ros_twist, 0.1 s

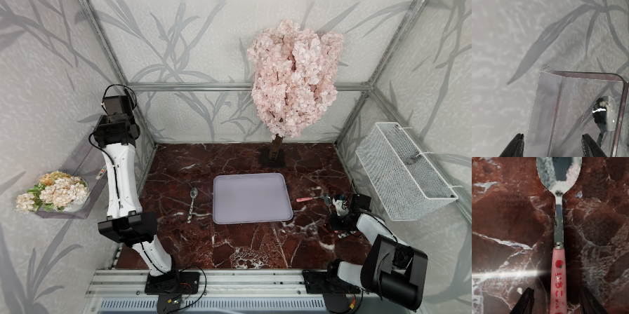R 228 -388 21, 31 -1 -95, -4 -100 -1, 39. L 399 514 425, 44 79 -44, 19 -56 -81, 52. Camera -101 56 890, 64 0 -77, 0 -100 -1

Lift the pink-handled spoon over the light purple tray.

right_twist: {linear: {x: -0.001, y: 0.003, z: -0.025}, angular: {x: 0.00, y: 0.00, z: 0.00}}
right_gripper: {position: 0.039}
left_twist: {linear: {x: 0.002, y: -0.022, z: 0.012}, angular: {x: 0.01, y: -0.02, z: 0.00}}
left_gripper: {position: 0.052}
